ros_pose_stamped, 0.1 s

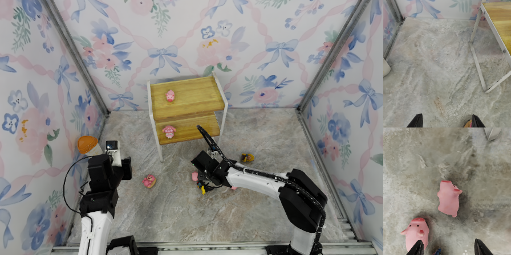R 321 3 70, 51 10 -85, -6 -99 -15, 47. L 303 335 217, 85 3 -53, 3 -100 0, 47. Camera -79 63 907, 61 1 -79, -1 -100 -2
right_pose: {position: {x: 0.3214, y: 0.0030, z: 0.0698}, orientation: {x: -0.962, y: 0.048, z: -0.261, w: 0.066}}
right_gripper: {position: 0.0467}
left_pose: {position: {x: 0.3030, y: 0.3350, z: 0.2167}, orientation: {x: -0.875, y: -0.011, z: -0.485, w: 0.008}}
left_gripper: {position: 0.0472}

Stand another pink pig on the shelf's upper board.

right_pose: {position: {x: 0.3252, y: 0.0026, z: 0.0731}, orientation: {x: -0.962, y: 0.060, z: -0.260, w: 0.066}}
right_gripper: {position: 0.0456}
left_pose: {position: {x: 0.3030, y: 0.3350, z: 0.2167}, orientation: {x: -0.874, y: -0.011, z: -0.485, w: 0.008}}
left_gripper: {position: 0.0466}
